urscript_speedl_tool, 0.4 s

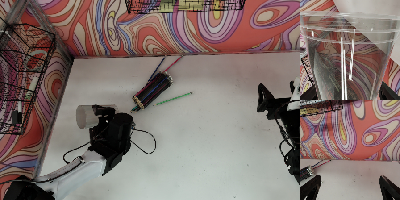R 295 593 362, -10 5 99, 99 13 9, 89. L -298 696 349, -67 24 70, -35 73 -58, 86. Camera 846, -12 86 50, 99 13 0

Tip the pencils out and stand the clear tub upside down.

speedl(in_tool([0.000, 0.000, 0.000, 0.00, 0.00, 0.00]), a=5) # right
rq_move(0) # right
speedl(in_tool([-0.001, 0.000, 0.001, 0.00, 0.00, 0.00]), a=5) # left
rq_move(42) # left
